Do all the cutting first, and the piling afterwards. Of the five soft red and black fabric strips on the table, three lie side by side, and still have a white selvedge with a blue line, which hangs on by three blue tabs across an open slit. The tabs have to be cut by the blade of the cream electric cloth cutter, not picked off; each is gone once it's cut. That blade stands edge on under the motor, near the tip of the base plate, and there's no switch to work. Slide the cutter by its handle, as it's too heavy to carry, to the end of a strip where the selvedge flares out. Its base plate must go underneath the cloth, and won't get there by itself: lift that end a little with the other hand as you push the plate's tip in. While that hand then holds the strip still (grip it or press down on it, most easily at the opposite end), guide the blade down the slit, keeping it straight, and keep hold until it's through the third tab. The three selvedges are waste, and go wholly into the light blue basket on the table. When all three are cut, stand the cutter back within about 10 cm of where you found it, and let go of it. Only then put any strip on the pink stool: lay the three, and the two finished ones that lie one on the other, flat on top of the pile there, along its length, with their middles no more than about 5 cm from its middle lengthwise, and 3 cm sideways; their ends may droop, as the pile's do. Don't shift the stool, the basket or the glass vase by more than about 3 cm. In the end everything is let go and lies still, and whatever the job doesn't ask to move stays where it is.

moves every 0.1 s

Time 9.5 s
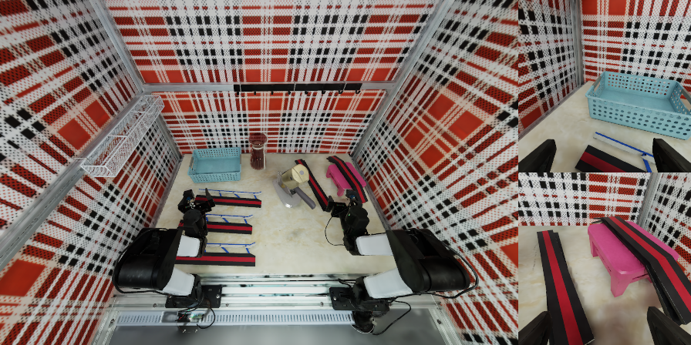C551 R594677354518527595598494483088 L426665355471505595595495530087

R494489492497495500483 L506502501498506502478
R487478484494490500483 L511504502496511503478
R484471480493488499490 L514504503495514504488
R480476476489485499500 L518504503495517506500
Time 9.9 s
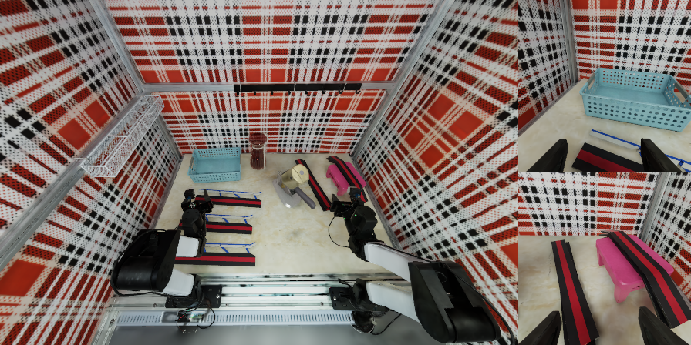C551 R591666350511525596599495490071 L428666355478508597597497523066

R479489475483484498500 L522505503494519507500
R480494478482484498500 L521505503494519506500
R475493478481482497500 L524505503494521507500
R471495477480480497500 L526504504494524508500
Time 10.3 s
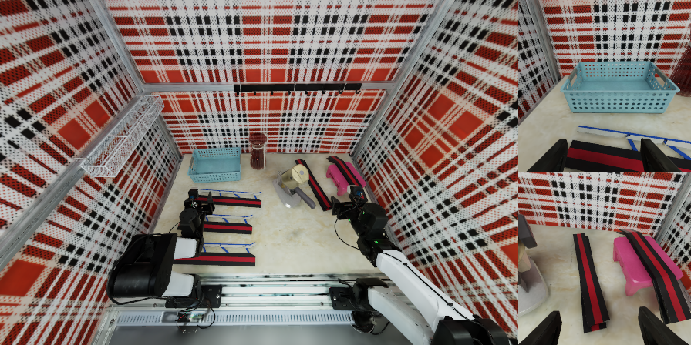C551 R585659344497535593600493506071 L433669356494514599600503505066

R464500478480478497500 L529504506493526509500
R459503479481477498500 L531503507493528509500
R453513484481476498500 L531502507493528509500
R452518489482477498500 L531504505493528509500
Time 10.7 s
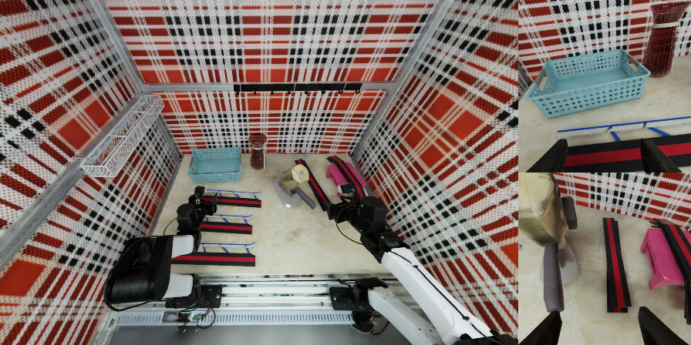C551 R573660340478551583596495528071 L440671358516523596598510481066

R465515493487483498500 L524503502495522507500
R466512496490484499500 L524503501495522506500
R464508498492483499500 L524503501494522506500
R467503501494485500500 L520500502496519505500
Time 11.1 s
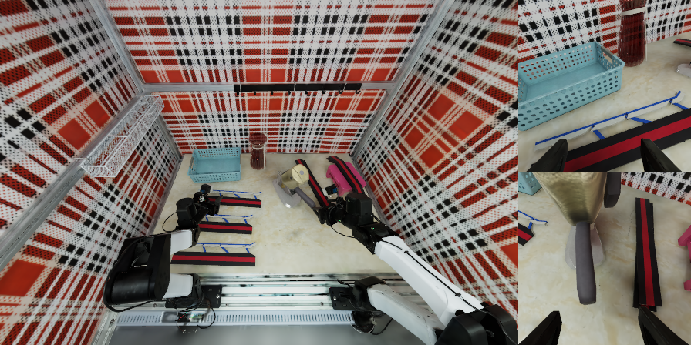C551 R562667338466562570590499544071 L446672358534530589591513461066

R479498501497490500500 L521502502495520506500
R491493501500495501500 L523507501494523507500
R494491502502496501500 L526508502492526508500
R495490502502497501500 L527511501491527508500
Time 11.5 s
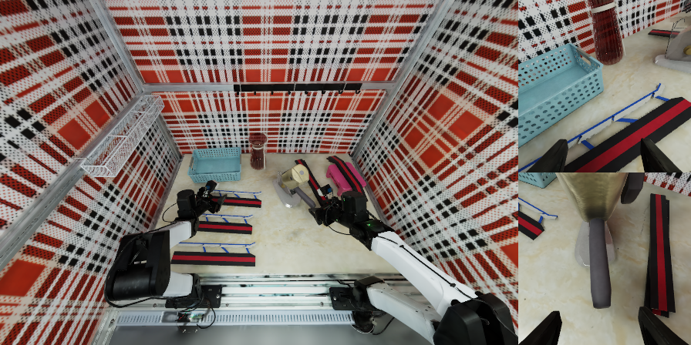C551 R560668338463564567588501548071 L452673361548537579580517443066

R495490503502497500500 L528513498490528508500
R496490503 L529515495489528508500
R496492502 L529516494489529508500
R497496501 L531515493489530507500
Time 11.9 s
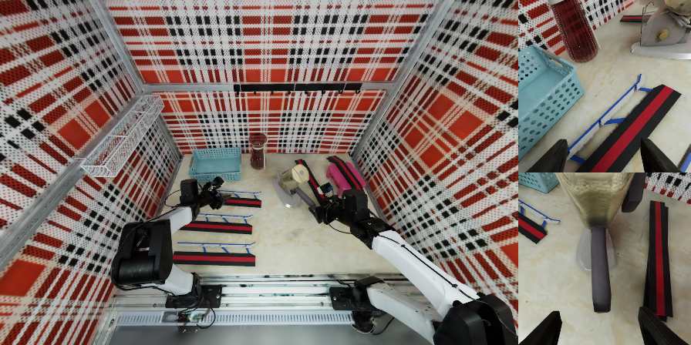C551 R559666339461563568587500550071 L458675363562548562563518424066

L531516492488530507500
L530515490488529507500
L530515488488529506500
L529515486487529506500
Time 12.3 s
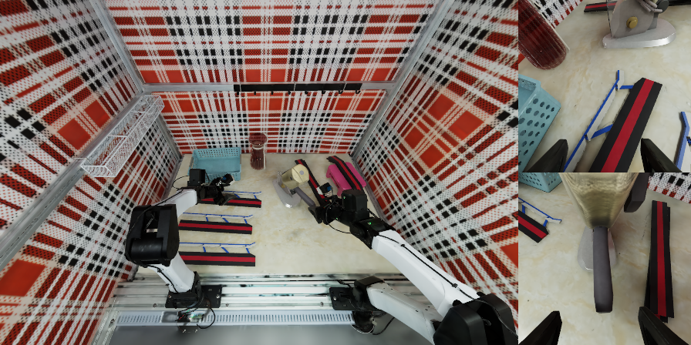C551 R558666338461563567586500550071 L466678365570559540539515409066

L528514486487529506500
L528514485486529506500
L529515483486529505500
L529517482485528505500
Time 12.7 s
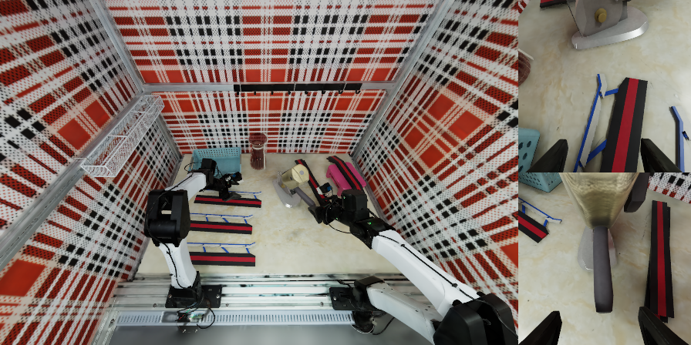C551 R558666338461563567586500551071 L474681367572567516512510401066

L525520480487522504500
L519521479489515502500
L513520480491509501500
L510516487493506501500
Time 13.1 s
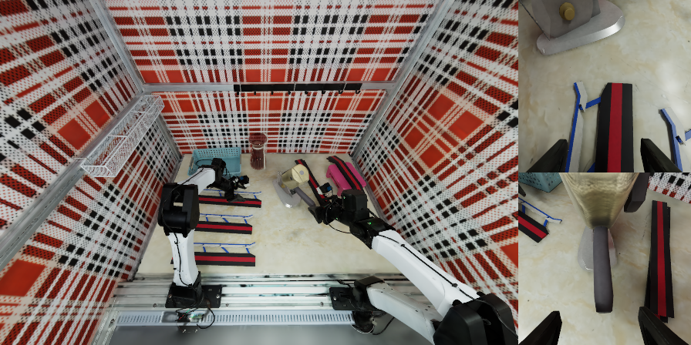C551 R558666338461563567586500551071 L480687364571570501497504400066

L509514492495505501500
L509512494495504500500
L508510494496503500500
L507510495496503500500
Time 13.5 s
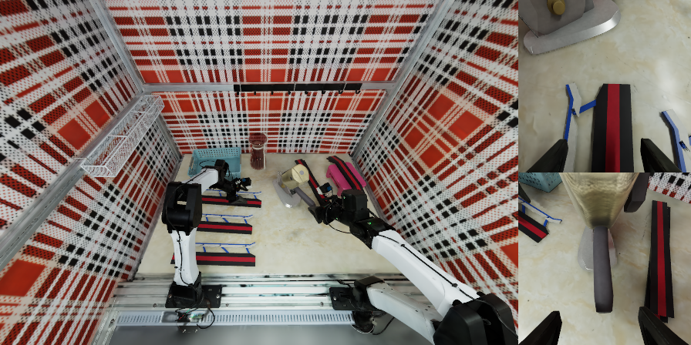C551 R558666338461563567586500551071 L482690363570571498495502400066

L508510495496503500500
L508510495496503500500
L506507496497502500500
L504504497497502500500
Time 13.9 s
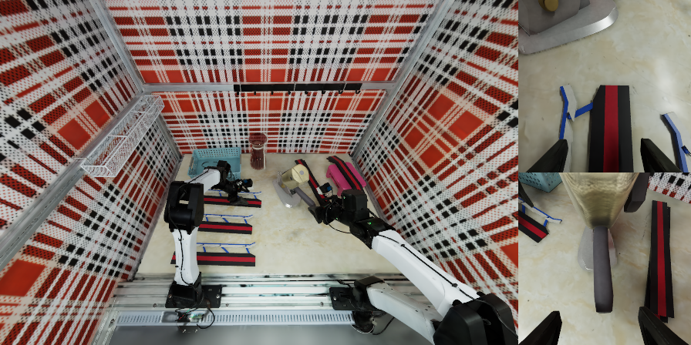C551 R558666338461563567586500551071 L483691363570571496493501400066

L503503497
L503503497497502499500
L503503496497501499500
L503503495497501499500
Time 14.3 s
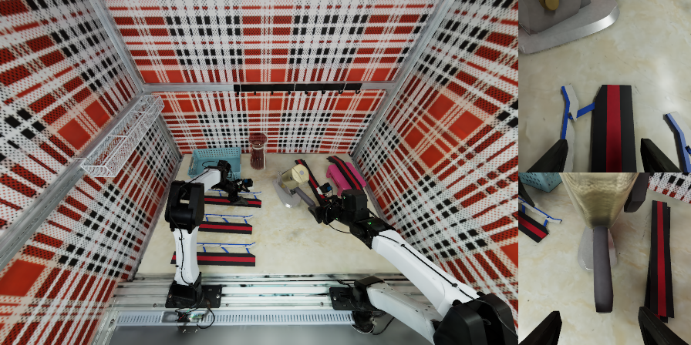C551 R558666338461563567586500551071 L484692363570572495493501400066

L502501495
L502500496
L501500497
hold
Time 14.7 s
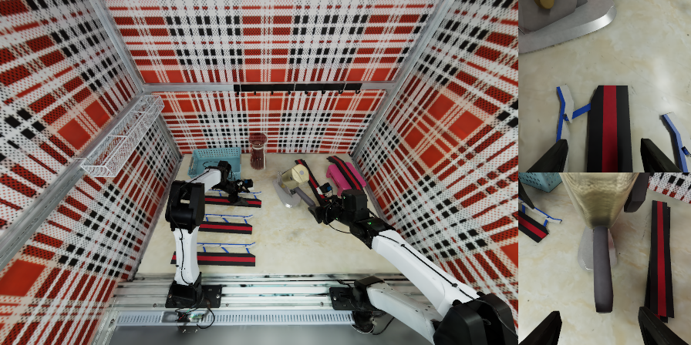C551 R558666338461563567586500551071 L484692362570572494492499400066

hold
hold
R498509506
R496517511500499500500
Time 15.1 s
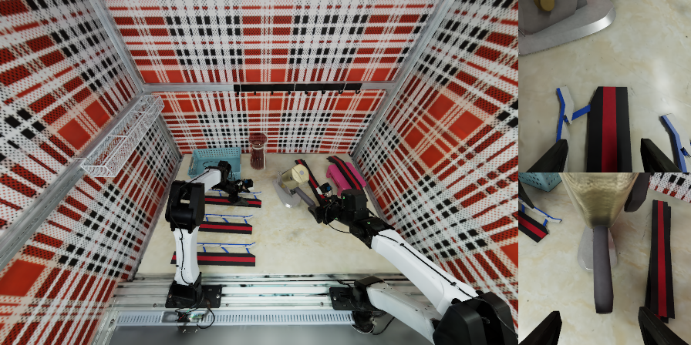C551 R558667339461564566586500551071 L484692362570571494492499400066

R497516511
R496515511
R495512509502499501500
R495515509
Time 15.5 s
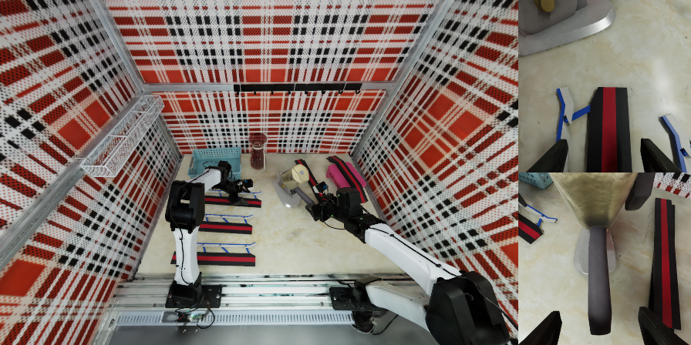C551 R557671343461564566586500551071 L484692362570571494492499400066

R496514505
R496512504
R496511503
R496512503
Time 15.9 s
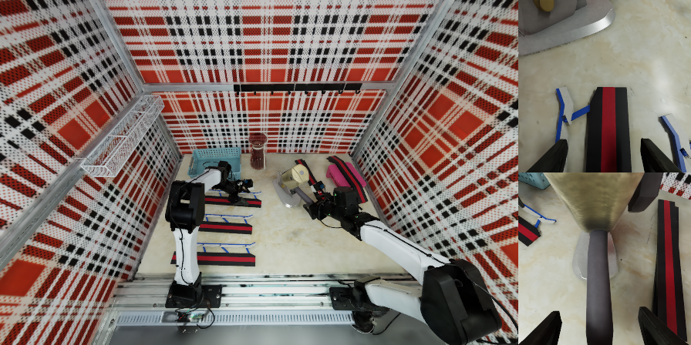C551 R555673346460563566586500552071 L484692362570571493492499400066

R497513503
R498512503
R498511503
R499508501
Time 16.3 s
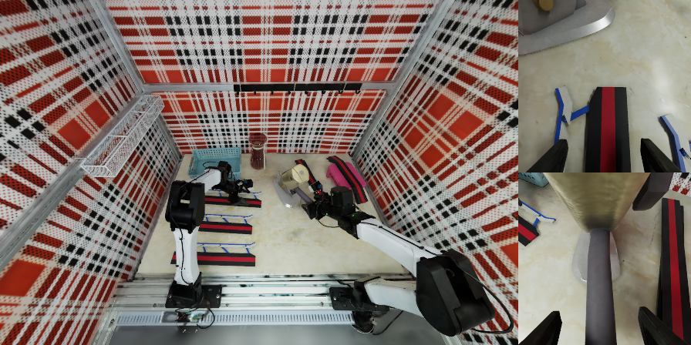C551 R554675347459564566585500553071 L484692362570571493492499400066

R501506500
R502505499
R502505498
R502506498
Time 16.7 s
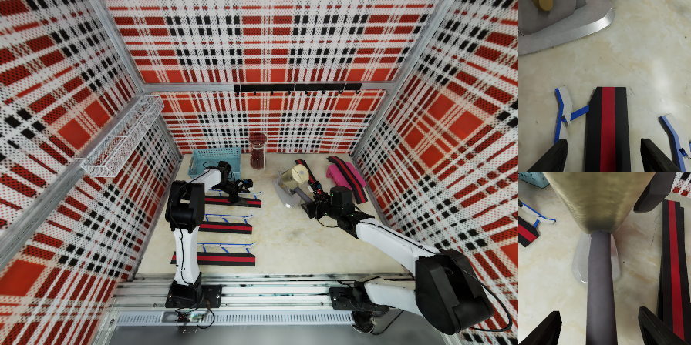C551 R554675348459563566585500553071 L484692362570571493492499400066

R502506498
R502506497
R502506497
R501504498
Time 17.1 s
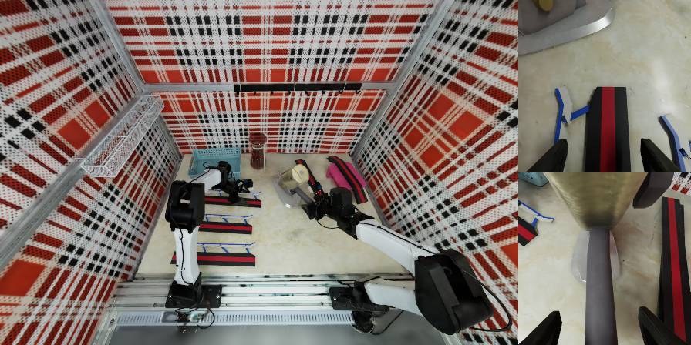C551 R554676347460563566586500552071 L484692362570571493492499400066

R501502499
hold
hold
hold
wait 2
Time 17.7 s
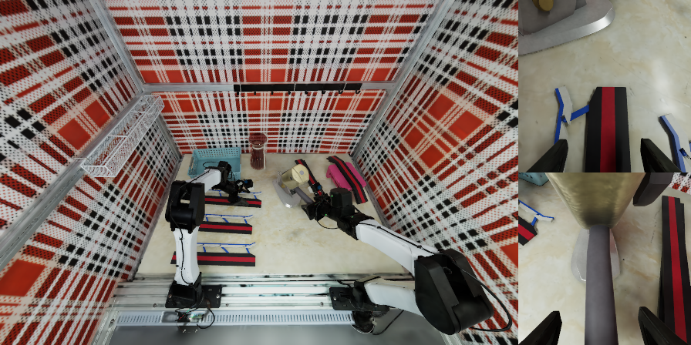C551 R554677347460563566586500552071 L484692362570571493492499400065

R500500500500499500460 L506507497
R500500500500499500460 L512514494
R500500500500499500460 L511520494
R500500500500499500468 L509522499
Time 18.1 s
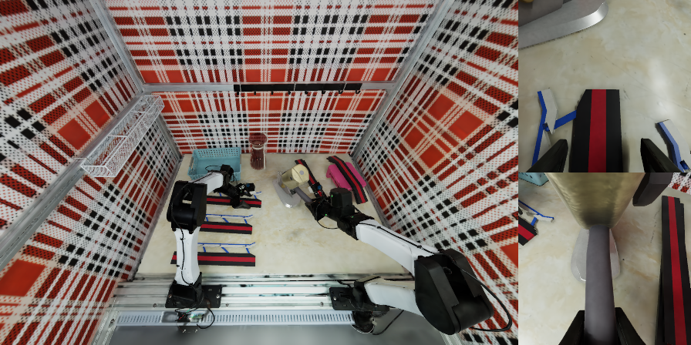C551 R554677347460563566586500552024 L486697359570571491491497400065

R499500500500499500477 L504515505
R499500500500499500477 L501510506
R489496496501492502477 L500505504
R480492492502485503490 L500502503
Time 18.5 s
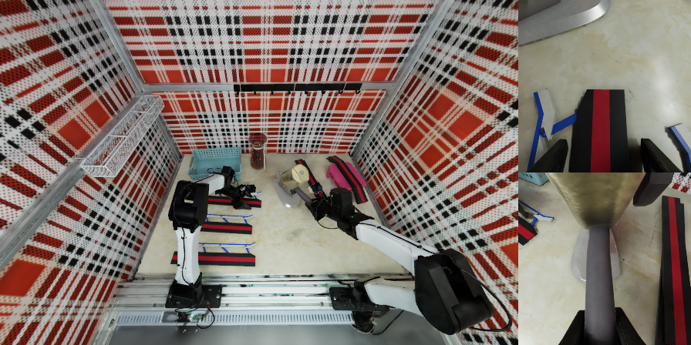C551 R554677347460563566585500552024 L487699360570571493491499400065

R487487498503477504490 L500502501
R495483504503471505490 L500502501
R499481508504464505490 L499503500
R500480509506462506490 L499503500
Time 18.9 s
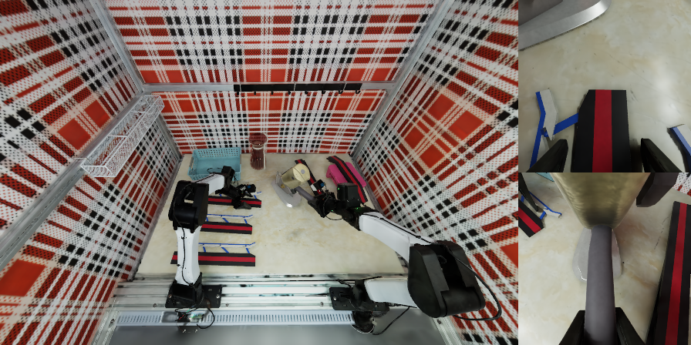C551 R558677350449564557575501566024 L487699360571571493491499400065

R499479508507461507490 L499502500
R498478507507461508490 L500502500
R498479503506461509490
R500479498505461509490
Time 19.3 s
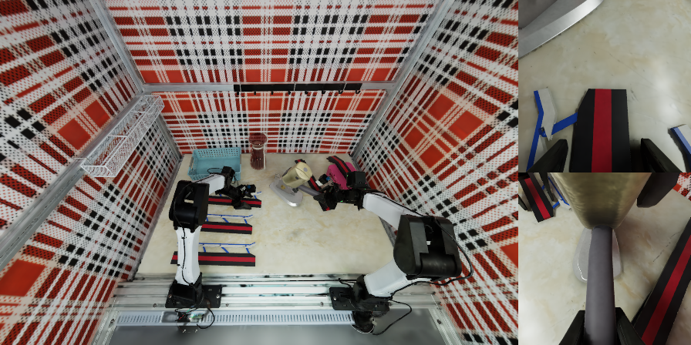C551 R565677357435564542555501584024 L487700360570571493492498400065

R502481491502462509490
R504482484499462508490
R503481480497463508490
R502480477496463509490
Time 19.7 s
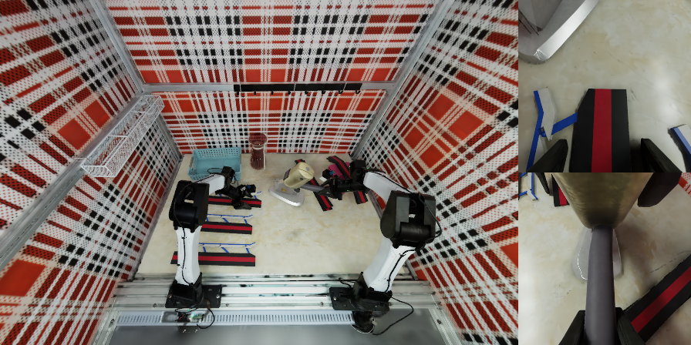C551 R570677363427564521527499596024 L487700360570571493492498400065

R486480479496471509490
R474480481497480509490
R468480484497488509490
R464481488498491509490
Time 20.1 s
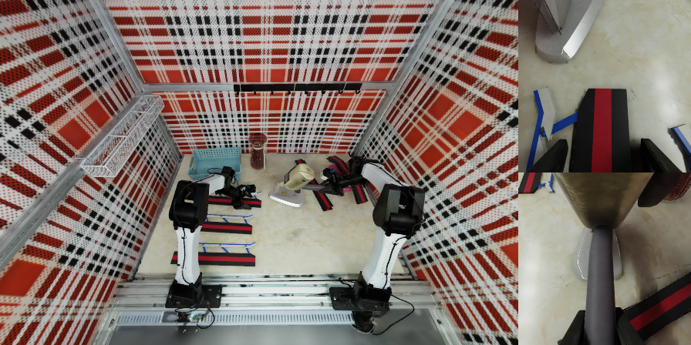C551 R571676365425565512514498599024 L487700360570571493492498400065

R462481491498491509490
R463481490497492510490
R465482490497492510490
R468481489497493510490
